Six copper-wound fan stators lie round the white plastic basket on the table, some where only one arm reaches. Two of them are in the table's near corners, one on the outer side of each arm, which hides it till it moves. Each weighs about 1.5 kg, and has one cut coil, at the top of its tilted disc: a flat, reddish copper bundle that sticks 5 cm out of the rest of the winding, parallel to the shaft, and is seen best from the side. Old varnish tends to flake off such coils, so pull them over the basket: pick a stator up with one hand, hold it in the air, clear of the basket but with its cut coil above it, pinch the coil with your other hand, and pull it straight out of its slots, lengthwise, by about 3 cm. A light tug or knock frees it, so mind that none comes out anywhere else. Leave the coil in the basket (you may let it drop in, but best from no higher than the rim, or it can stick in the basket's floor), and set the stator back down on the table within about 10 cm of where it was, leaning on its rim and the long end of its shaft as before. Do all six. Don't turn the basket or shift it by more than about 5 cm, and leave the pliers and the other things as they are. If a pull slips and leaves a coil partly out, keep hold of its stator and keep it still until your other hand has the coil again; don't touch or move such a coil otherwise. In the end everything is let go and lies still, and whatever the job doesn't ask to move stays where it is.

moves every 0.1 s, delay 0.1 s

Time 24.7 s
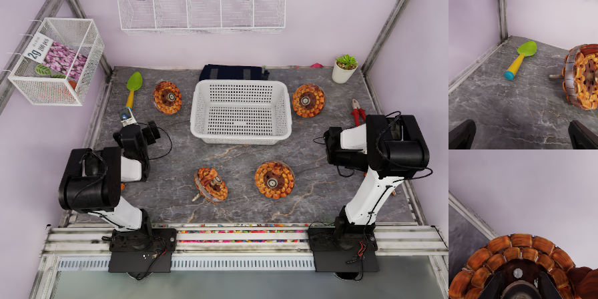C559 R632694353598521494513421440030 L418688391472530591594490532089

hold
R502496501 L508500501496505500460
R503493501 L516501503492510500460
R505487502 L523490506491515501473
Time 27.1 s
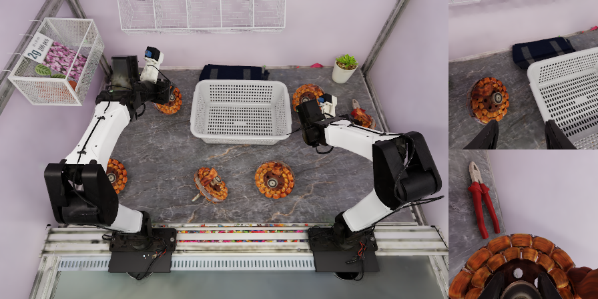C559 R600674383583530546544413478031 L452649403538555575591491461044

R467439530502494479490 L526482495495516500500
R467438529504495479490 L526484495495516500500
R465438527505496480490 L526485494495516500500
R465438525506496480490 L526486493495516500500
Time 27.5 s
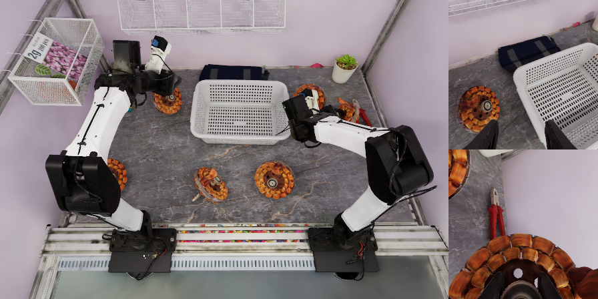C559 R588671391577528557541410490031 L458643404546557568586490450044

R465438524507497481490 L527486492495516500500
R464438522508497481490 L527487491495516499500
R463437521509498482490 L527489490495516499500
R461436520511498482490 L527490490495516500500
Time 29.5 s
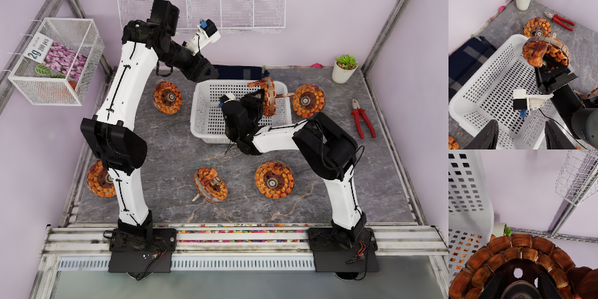C559 R526667408549502587493400506031 L489634399569567526548483414044

R467446501516493509490 L513500488496508498500
R466445502517491511490 L513498491497508498500
R465445503517489511490 L513498492498507498500
R470445504515489511490 L511499492498506498500
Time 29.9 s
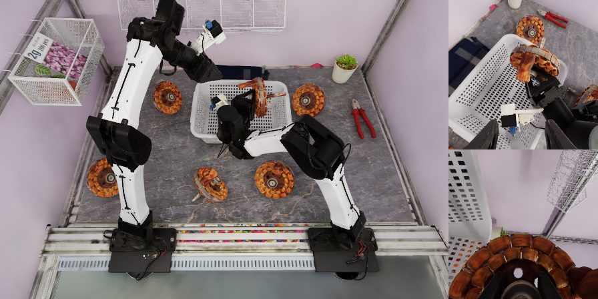C559 R520667407547499588493400503031 L491634399570568522545482412044

R471444504516487513490 L510499491497506498500
R472445505518486514490 L510498493498505497500
R472446505518484515490 L510498494498505497500
R471448504518484514490 L509499494498505497500
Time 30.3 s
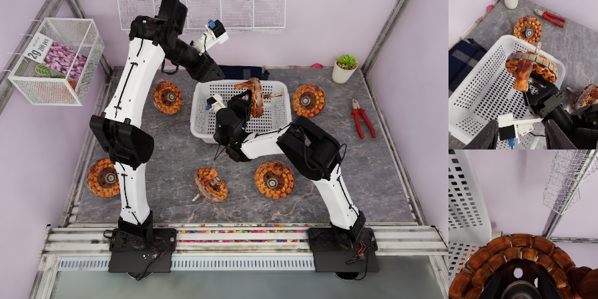C559 R518666406546497589498400498031 L493633398571568521543482412044

R469448504519481515490 L509499494498505497500
R469449504521479516490 L508499495498504498500
R471451504520478516490 L507499494498504498500
R473453503520479514490 L506498494498504498500
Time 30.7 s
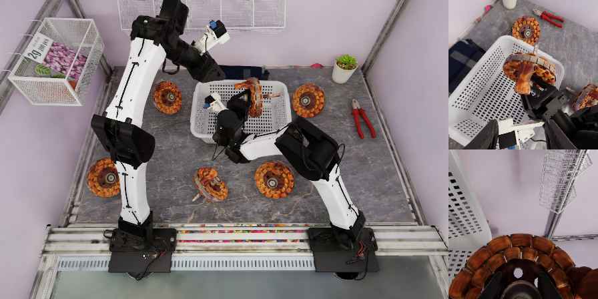C559 R516664406543495590506400492031 L493633398571568520542482411044

R477455502518480512490 L506499494498503498500
R478454501518481511490 L505499495499503498500
R478452502517482510490 L504500496499502498500
R477449503517483509490 L502501497
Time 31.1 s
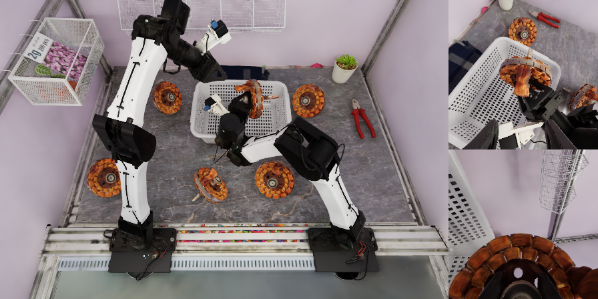C559 R517667405540495592510401490031 L495633397572567518540481410044

R476447504516483509490 L500501499
R476447504516484508490
R477447504516484508490 L499497500
R477447503516484507490 L499498500
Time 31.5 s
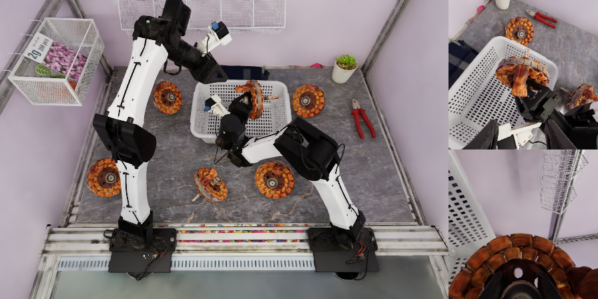C559 R517667405539495592511401489031 L495634397573567516539479410044

R478448503515485507490 L499498500
R480451503514486507490 L499497500
R483454502513488507490 L499495500
R485458501512489507490 L499495500
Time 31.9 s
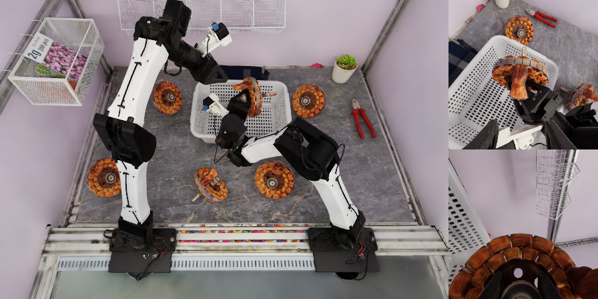C559 R514663406534492594512402487031 L495635397573567516539479410044

R489464500511491507490 L499495499
R492471499509493507490 L499495499
R495480500507494506490 L499496499
R496489501505495503490 L499498500
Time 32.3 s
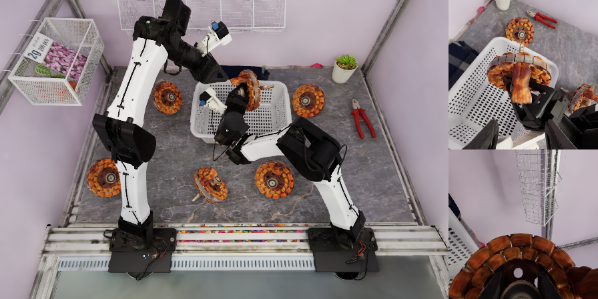C559 R512654406529486594519404480031 L495634397573566517539480410044

R496498501502496501490
R496503502
R497505502
R498506502
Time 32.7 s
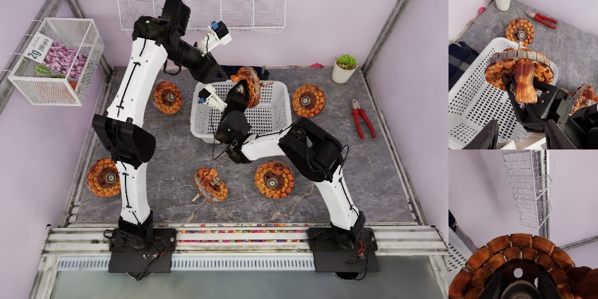C559 R511653406527484595520405478031 L495634397573566517539480410044

R499506501
R500506501
R500506501
R501506501
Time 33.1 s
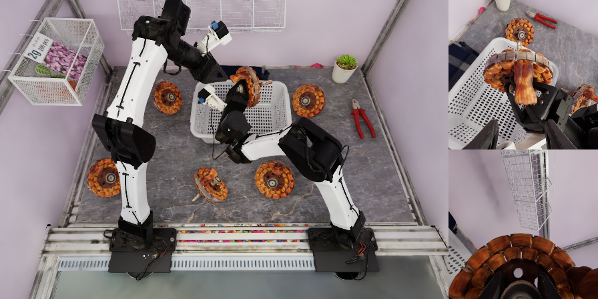C559 R511653406526484595521405478031 L495633397573566517539480410044

R501505501
R501504500
R501504500
R501503500
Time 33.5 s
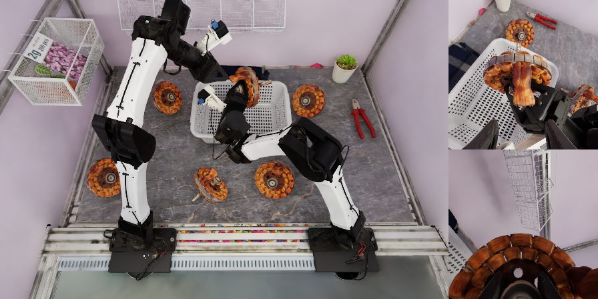C559 R510653406526485595520404479031 L495633397573566517539480410044

R502503500
R501503499
R501503499
R501503499
R501502500
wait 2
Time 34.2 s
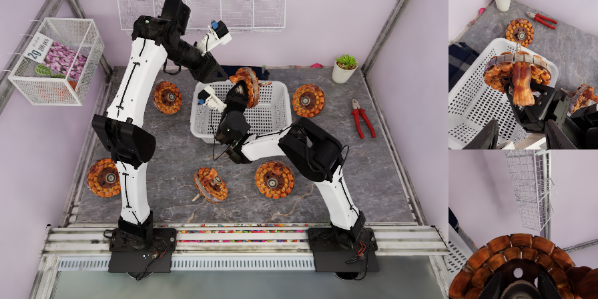C559 R510654406526485595520404479031 L495633397573566517539480410044

hold
L506506501499500501500
L512512503498499501500
L518518504497499501500
L523524506496499501500
L522524508497498501500
L520522510
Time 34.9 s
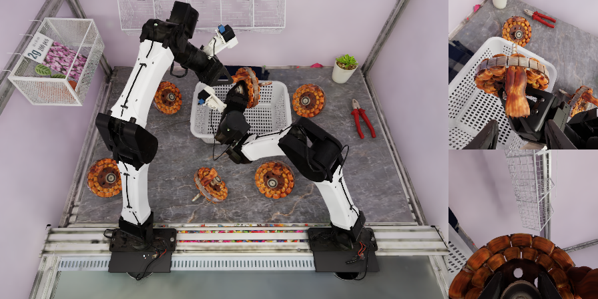C559 R510654406526485595520404479031 L501638396573567515539478411044

L516522511
L514519511
L511516510
L509515508
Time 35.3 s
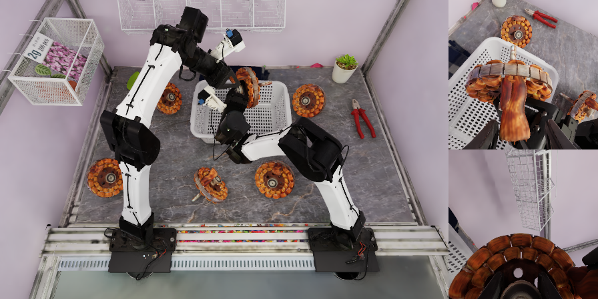C559 R510654406526485595520404479031 L505640398573567516540478411044

L506514507
L505513505
L504511505
L504512504
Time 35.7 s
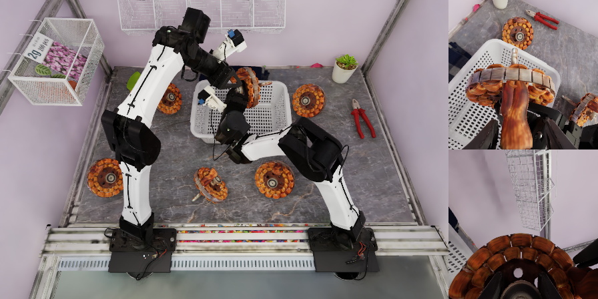C559 R510654406526485595520404479031 L505641398573567516540478411044

L504512504
L503512504498500501492
L503511503498500501492
L502509503
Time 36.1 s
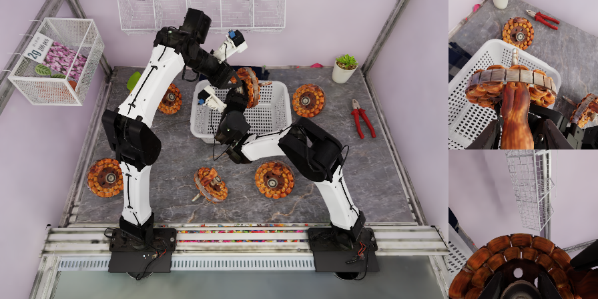C559 R510654406526485595520404479031 L506642399572567516540478411037

L501506501
L500502500
hold
L500499500500500500482
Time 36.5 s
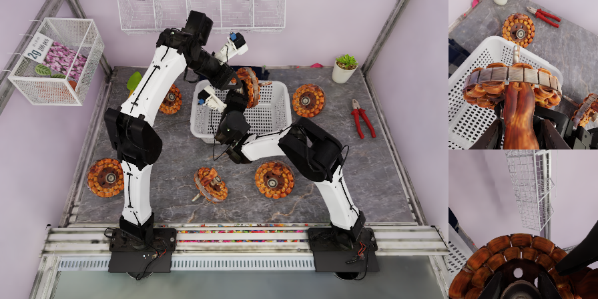C559 R510654406526485595520404479031 L506644399572568515540477411032

L500499500500500500482
L500499500500500500491
L500499500501500500494
L500499500501500500494
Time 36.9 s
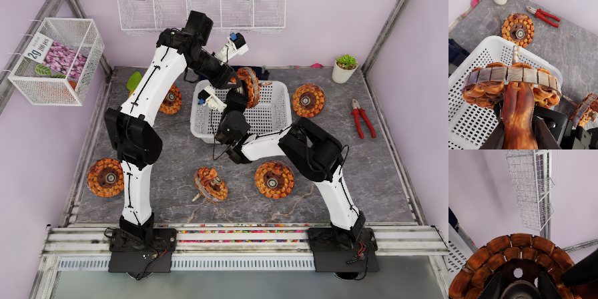C559 R511654406526485595519404480031 L506644399572568515540477412025

L499499500501500500494
L498499500501500500504
L496499499
L492498497
L487497495
L484496492
L481496491
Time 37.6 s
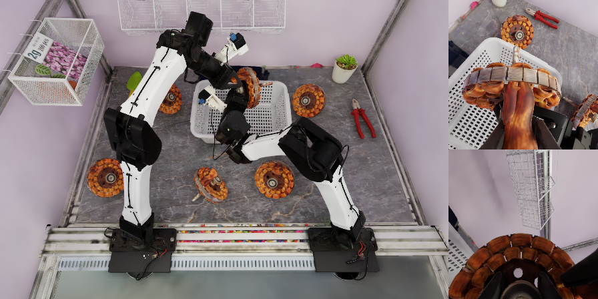C559 R511654406527485595519404480031 L506644399573566515540476411025

L480495490
L481495491
R502500502 L480495491
R503500502 L479495491
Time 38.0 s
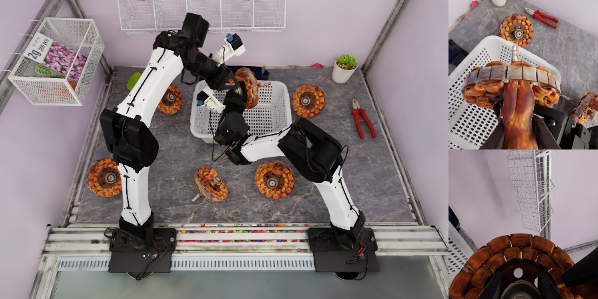C559 R510654405525485596519404480031 L504644398573566515539476411025

R503500501 L480494491
L486491491
R498500499 L491491490
R498501498 L493491490
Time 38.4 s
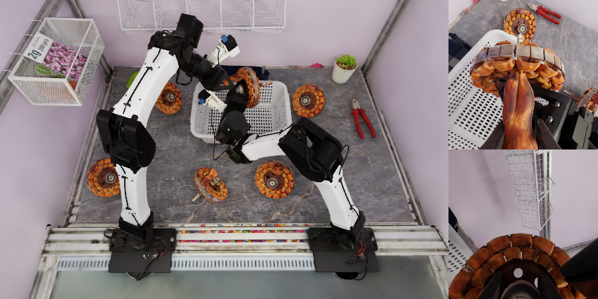C559 R511654406526485595519404479031 L501645398572568515541476412025

R498501499 L493491491
L493491491
L493491491
L494491492
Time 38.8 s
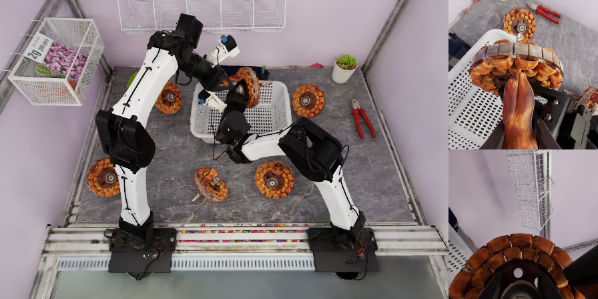C559 R511654406527485595519404479031 L500645397572568515540476412025

L496492495
L499495499
hold
L501499502
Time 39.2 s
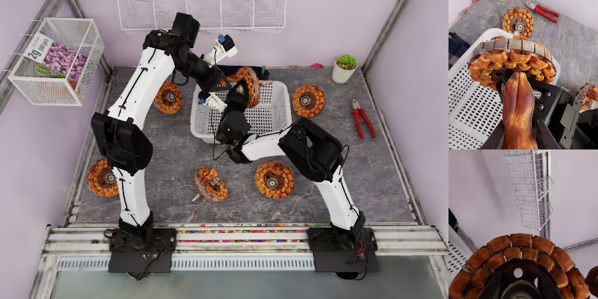C559 R511654406527485595520404479031 L499643395572568515540477411025

L501499502
L501499502
L501499502
L501499502
L501499502
L501499502
L501499502
L501499502
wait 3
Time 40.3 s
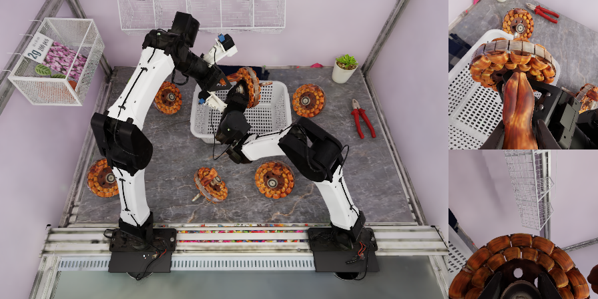C559 R511654406527485595520404479031 L499642395572568516540478411025

hold
L495493499
L489485497
R504502503499502498490 L486480494
R508504505498503496490 L485484491496501500500
R514506509497506493490 L491496489494502501500
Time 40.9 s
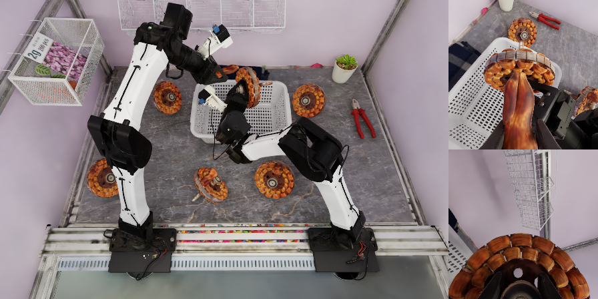C559 R511654406527485595520404479031 L495633396573565521541482411025

R521509513495508491490 L496507490493502501500
R533510516492512490490 L500513491492502502500
R543510517490515490490 L501513494493502501500
R538508512491514491490 L501511495494501501500
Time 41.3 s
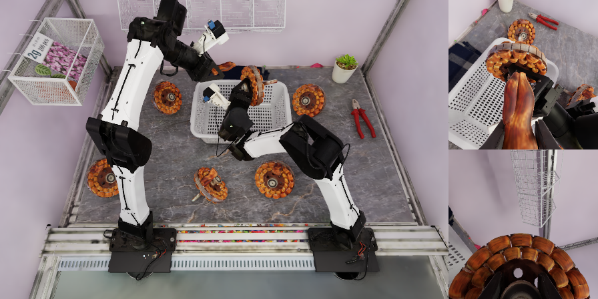C559 R519657412534487593511402483031 L493633395573566518541480411025

R539505503491515494490 L501509496496501501500
R539501495491515498490 L501507496497501501500
R542499491491516500490 L501506497
R546492488492517503490 L501505498
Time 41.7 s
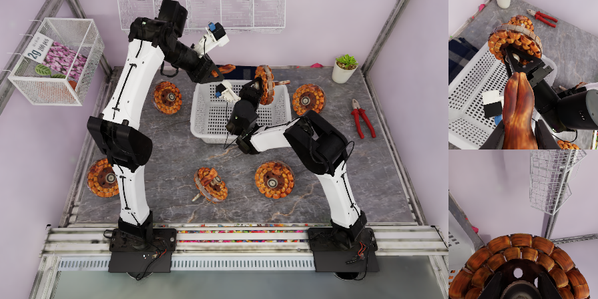C559 R528662414543494590504400491031 L493634394572567516540478411025

R552483483496520506490 L501504499
R561478479498524508490 L501503500
R560480477499525508490 L500502500
R561483472500527507490
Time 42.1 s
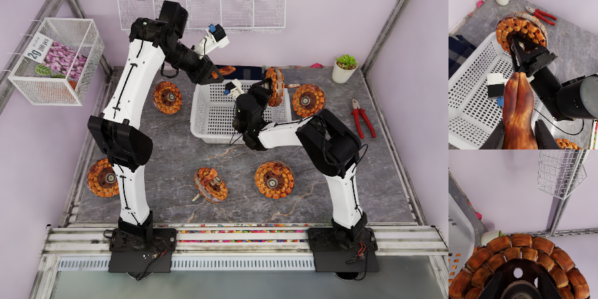C559 R537659413552499586509401493031 L493635394572568515540477411025

R561485468500527505490
R556489467500526502490
R560489465500526501490 L502505505502500499500
R565488464502526500490 L504512510503500499500
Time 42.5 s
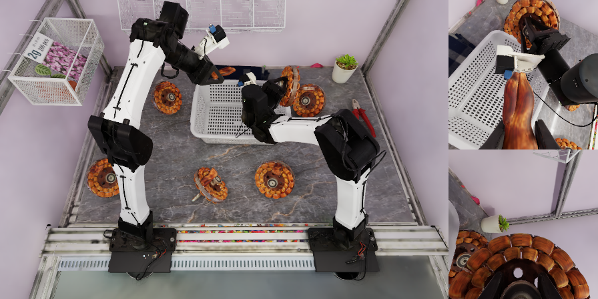C559 R548657411560504580517402492031 L493636394572568515540476412025

R563487463502526499490 L505513512505500499500
R566487462503527498490 L506511513507501499500
R566486461504527498490 L506512514508501498500
R565487458504527497490 L507514513508501499500
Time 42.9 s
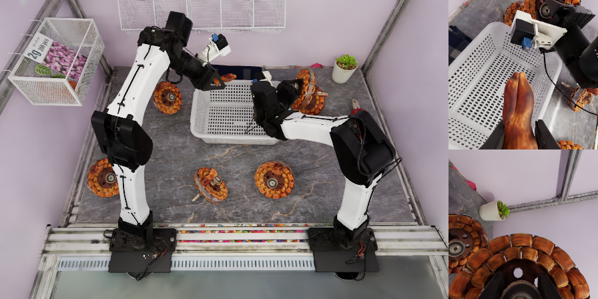C559 R562657408567509574525404489031 L494648398571569512540474412025

R567489457504527495490 L508520512508501499500
R567490456504528494490 L509521512509501498500
R567490455504528492490 L509524513509501499500
R554487458504526490490 L507509511510500498500
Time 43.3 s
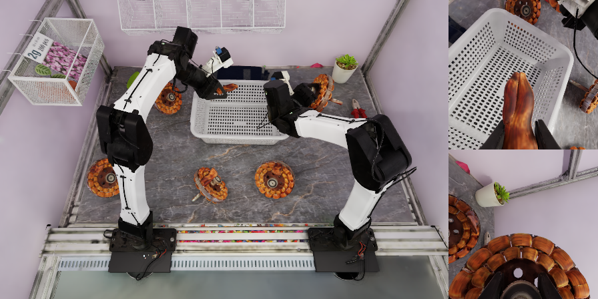C559 R574660405572514568531406486031 L496660399571570510540472412025

R553486456504526488490 L508507512511500498500
R553485453505527487490 L508514512510500499500
R558485449506528486490 L508523511508500499500
R552482452505527484490 L506514510507500499500
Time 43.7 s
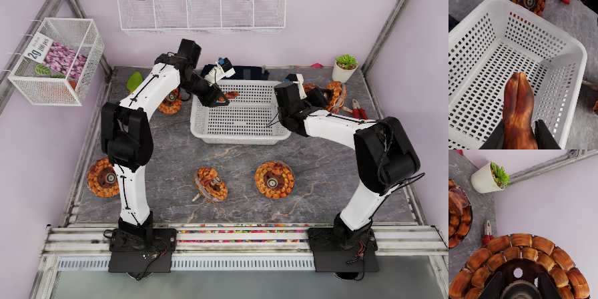C559 R585664400577519561536408483031 L498671400572569511538474411025

R555482449505528483490 L506518511507499500500
R554482447505529482490 L507524511506499500500
R557483443505529482490 L507537510504499501500
R547480448503526480490 L506527509503499501500
